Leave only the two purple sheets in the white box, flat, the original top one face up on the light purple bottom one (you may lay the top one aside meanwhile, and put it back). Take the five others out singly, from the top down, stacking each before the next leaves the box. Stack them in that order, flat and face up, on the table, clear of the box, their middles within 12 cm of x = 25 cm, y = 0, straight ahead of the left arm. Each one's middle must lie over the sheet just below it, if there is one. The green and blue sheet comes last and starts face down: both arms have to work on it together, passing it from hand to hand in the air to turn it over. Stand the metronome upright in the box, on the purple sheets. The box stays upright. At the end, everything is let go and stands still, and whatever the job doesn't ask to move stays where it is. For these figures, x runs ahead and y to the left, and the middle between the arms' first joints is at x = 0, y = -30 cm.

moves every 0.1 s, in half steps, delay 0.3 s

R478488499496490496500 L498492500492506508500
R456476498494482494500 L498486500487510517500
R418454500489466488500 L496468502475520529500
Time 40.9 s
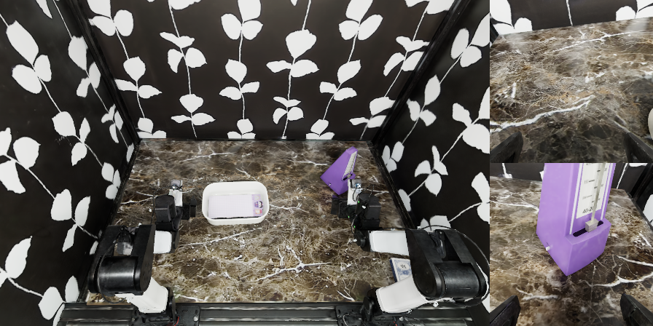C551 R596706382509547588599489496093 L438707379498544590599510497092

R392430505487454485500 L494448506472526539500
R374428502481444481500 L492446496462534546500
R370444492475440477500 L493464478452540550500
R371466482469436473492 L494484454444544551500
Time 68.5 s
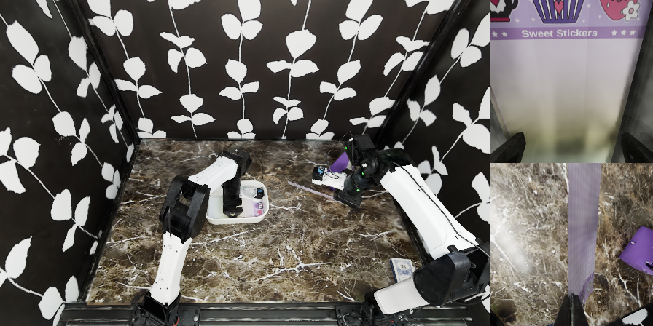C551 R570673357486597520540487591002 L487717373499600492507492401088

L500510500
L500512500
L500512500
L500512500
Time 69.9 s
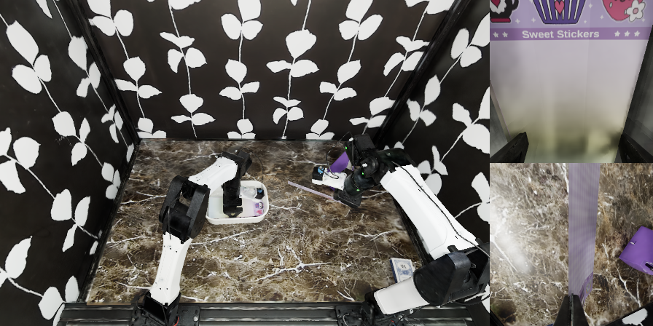C551 R570673357486597520540487591002 L487717373499600493507493401082

L500508494
L500508494
L500508494
L500508496500500500504
L500510498
L500510500502500500505
L500510502
L500510498504500502491
L500510496504500502490
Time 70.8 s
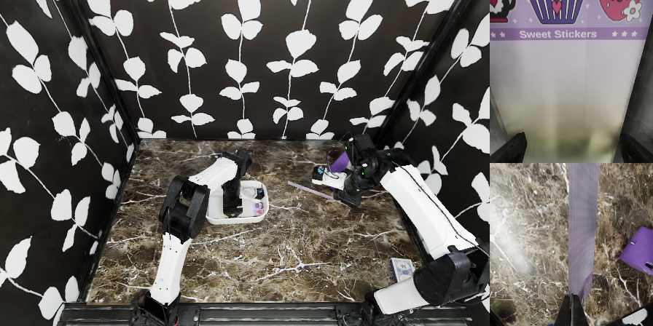C551 R570673357486597520540487591002 L487717372499600493507493401086

L500510494500500500490
L500508492494500500495
L500506490490502500493
L500506490488502499495
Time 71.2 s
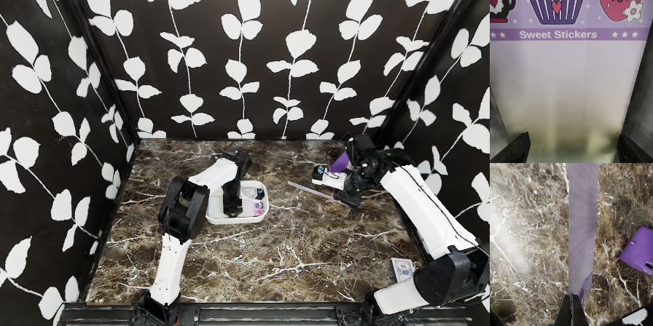C551 R570673357486597520540487591002 L487717372499600494508494400077

L500504490482500499493
L500504492478500499500
L502504492480502497500
L500506492486502497500
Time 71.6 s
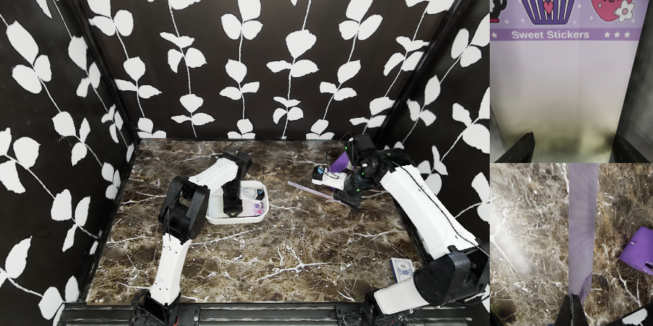C551 R570673357486597520540487591001 L487717371498600491508491401069

L500506492490502496500
L500506492492502496500
L500506492492502496500
L500506492492502496500
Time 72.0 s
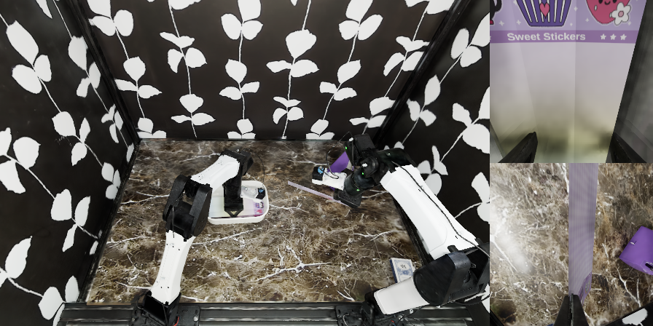C551 R570673357486597520540487591001 L487717371498599486508486401066

L500506492492502498500
L500508492494502500500
L500508492
L500508492
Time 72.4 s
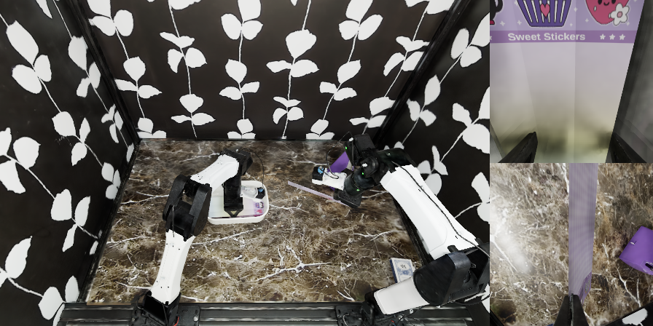C551 R570673357486597520540487591001 L487717371500599485508485402066

L500508492
L498508496502502500500
L498510500506502502500
L498512500510502502505
L498512502516502501505
L496514504518502503500
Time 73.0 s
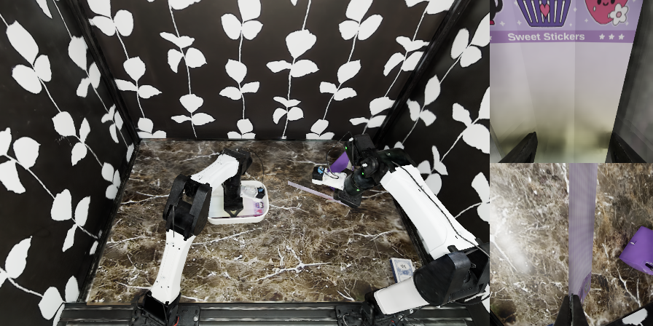C551 R570673357486597520540487591001 L487717371500599485508485402066

L494514508518500505500
L494512508514500507494
L496512506510500506494
L496510504508500506500
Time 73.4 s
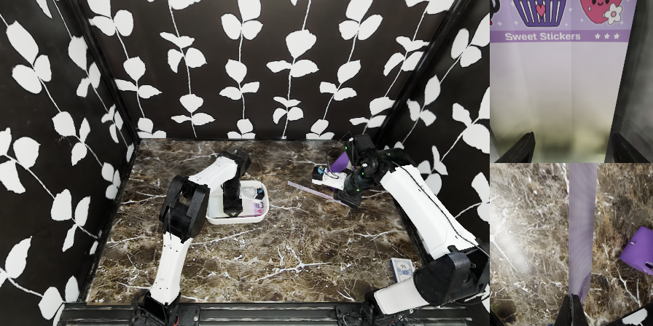C551 R570673357486597520540487591001 L487717371502599489507489401070

L496510502508500506500
L496510502506500506500
L496510502506500506500
L496510502506500506500
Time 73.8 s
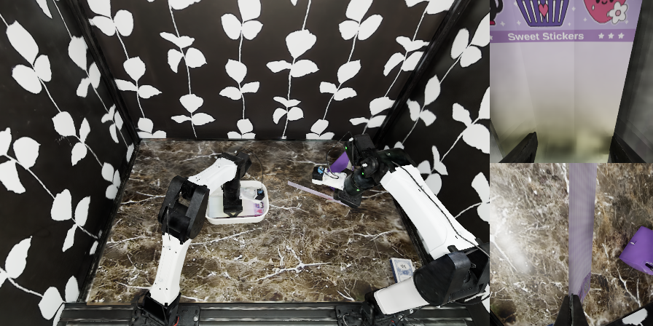C551 R570673357486597520540487591001 L487717371501600491507491401066

L496510502506500506500
L496510502506500506500
L496510502506500506500
L496508500500500506490
L496508498496500506490
L496508496494500504484
L496508496496500504489
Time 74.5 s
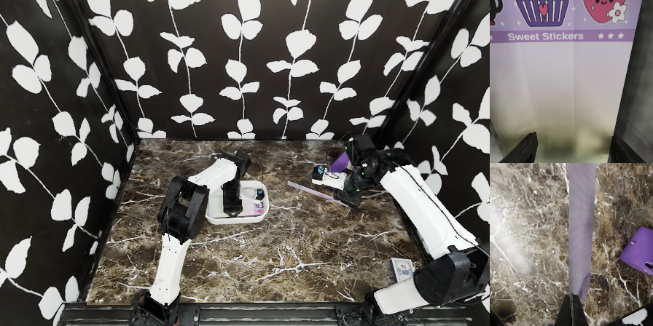C551 R570673357486597520540487591001 L487717371501600491507491401062

L498508494498500504484
L500510494502500504489
L498508494504500504484
L498508494504500504489
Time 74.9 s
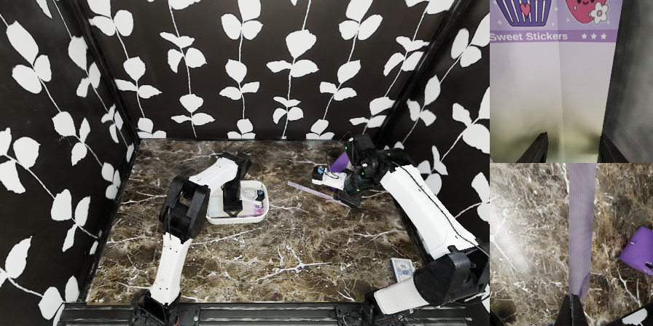C551 R570673357486597520540487591001 L487717369501599486507486401042

L498506494512500505484
L498502496516500505488
L496500496522498505485
L496500500524498507490
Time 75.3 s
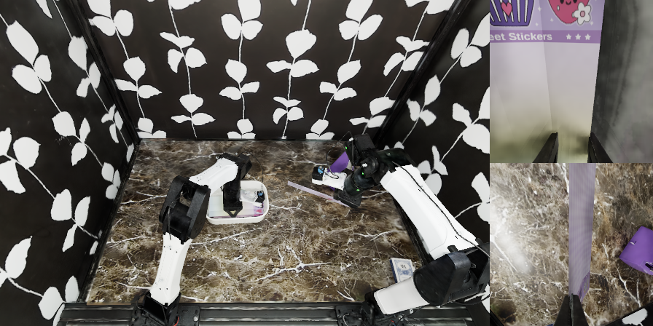C551 R570673357486597520540487591001 L488717367501599485507485401024

L496494502526498507485
L496492506526498509490
L496488510524498509494
L497484512524496507500
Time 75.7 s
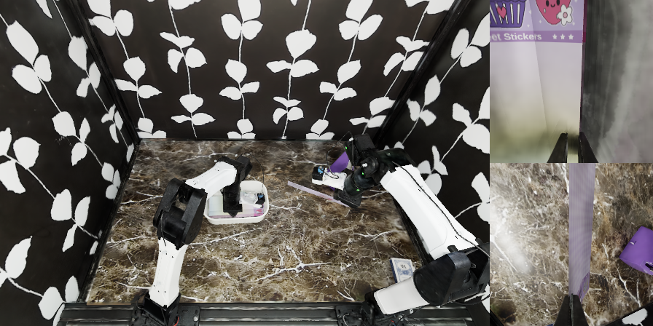C551 R570673357486597520540487591001 L488715366502600493506493400008

L495458514522498507500
L495434516522498505500
L495418518524498505498
L495404520530498505499
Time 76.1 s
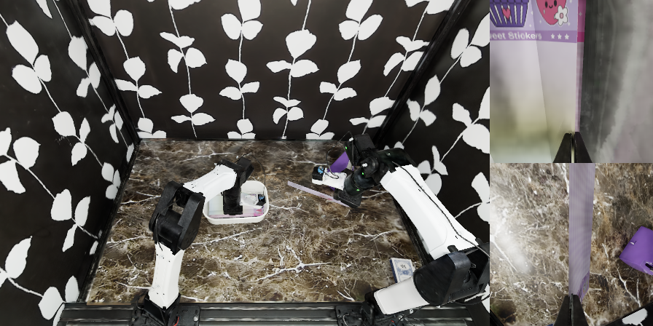C551 R570673357486597520540487591001 L488715366500600499506499400003

L497410520530498503500
L495422522528496503500
L495436522524494501500
L495448520520494501500
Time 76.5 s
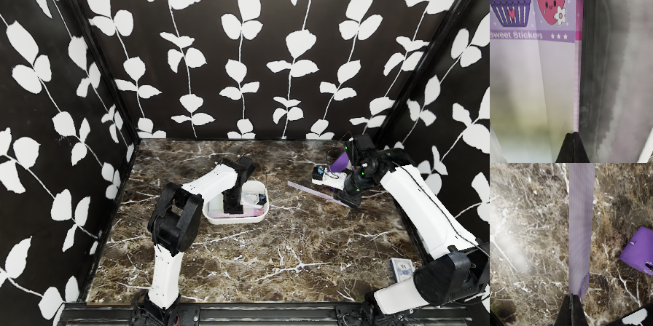C551 R570673357486597520540487591001 L488710365498600502505502400001

L495448520520494501500
L497448520520494501500
L499452518520496499500
L501464514514498499500
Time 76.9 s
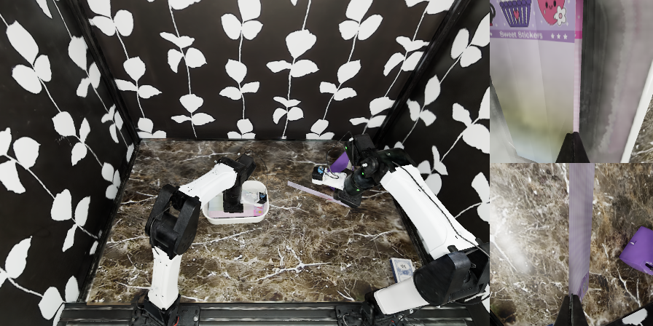C551 R570673357486597520540487591001 L487708366497600504505504400001

L498482508508498500500
L500500506
L500508500
L500508500
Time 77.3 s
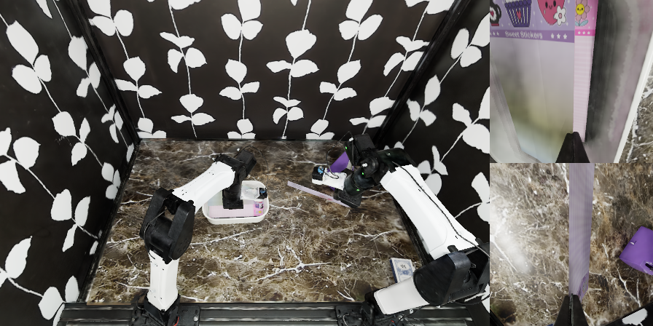C551 R570673357486597520540487591001 L487701368498599513507513401001

L502508500
L502508500
L500508498
L500508498
L500508498
L500508498
L500508498
L500508498
L500508498
L500508498
L500506498
L500506498
L500506498
L500504498
hold
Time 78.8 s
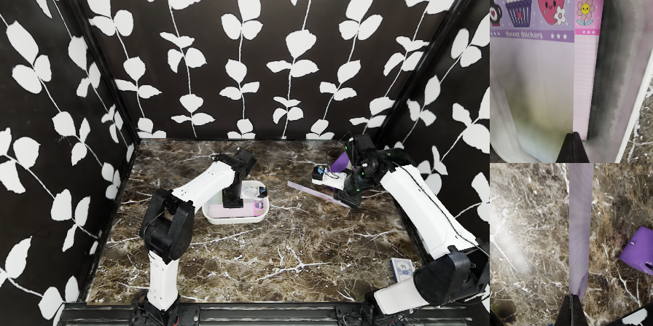C551 R570673357486597520540487591001 L487702368497599513507513401001

hold
hold
L500474500
L500448502
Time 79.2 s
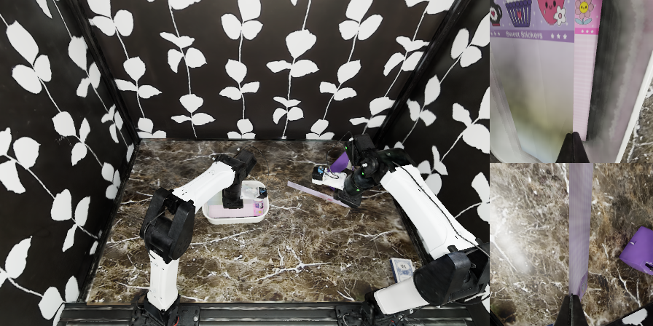C551 R570673357486597520540487591001 L487702368497599512507513401001

L500408504
L498374504
L477386479500502500500
L456412454496504504500
L435456425492506506500
L424468419496508504500
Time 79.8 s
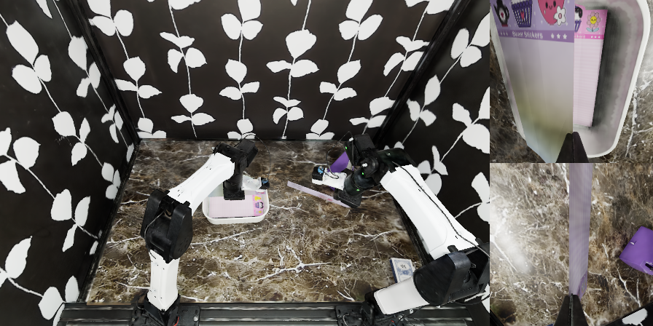C551 R570673357486597520540487591001 L489687372500599517508517402001

L423474423502506500500
L427478433506508498500
L433484441508508496500
L437490445510510496500
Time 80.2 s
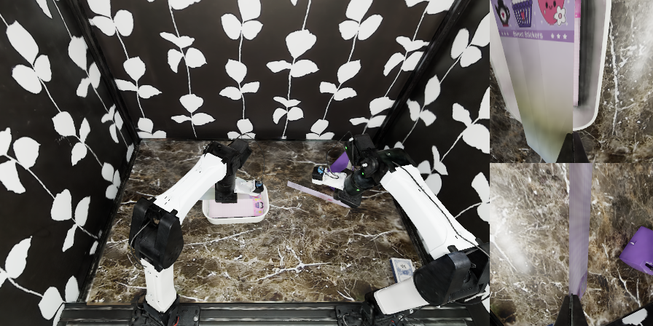C551 R570673357486597520540487591001 L479685359496599510505511401001

L458486466510508496500
L460486466510508496500
L454490462510508496500
L439498445508508498500
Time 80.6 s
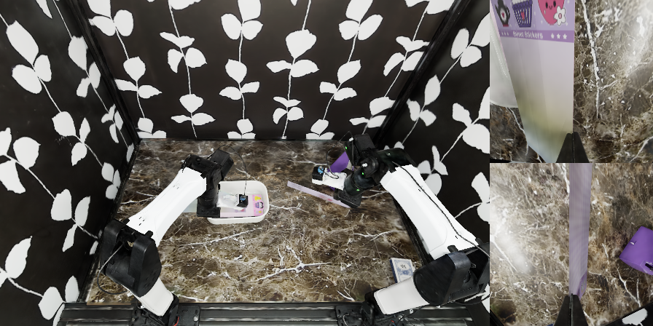C551 R570673357486597520540487591001 L468686348496599510502510401001

L454490458508508498500
L458488462510508496500
L454494456508510498500
L439502441506508498500
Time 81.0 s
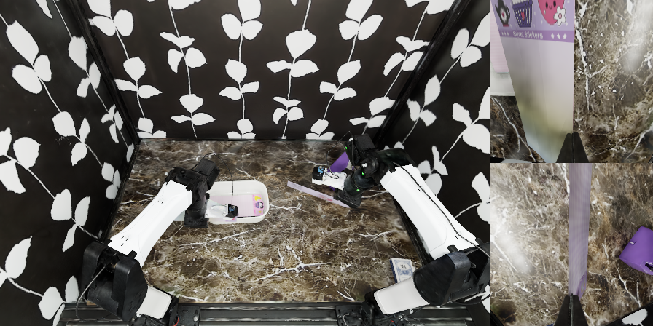C551 R570673357486597520540487591001 L460687341497599512500512401001

L458494456506508498500
L458496456506510498500
L456504450504512498500
L443512438504510500500
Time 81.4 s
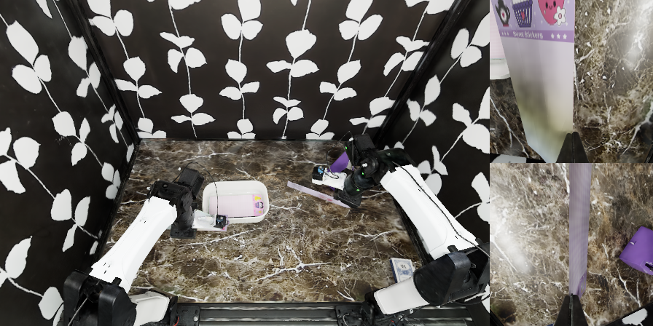C551 R570673357486597520540487591001 L453688334498599514499514401001

L454528446508512500500
L466546453508512500500
L479550469506512500500
L490556490510510498500
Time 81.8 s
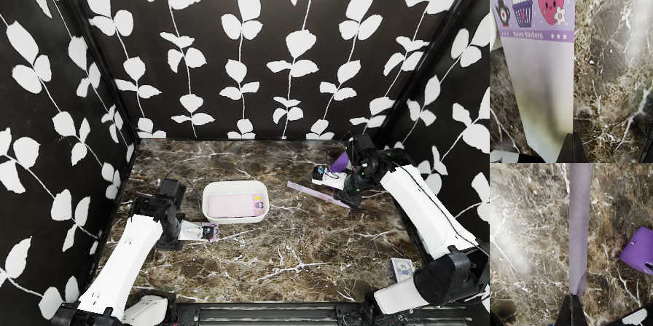C551 R570673357486597520540487591001 L445690327499599516497516401001

L496560506516508497500
L500560510518506497500
L501556514520504497500
L501554520522502497500
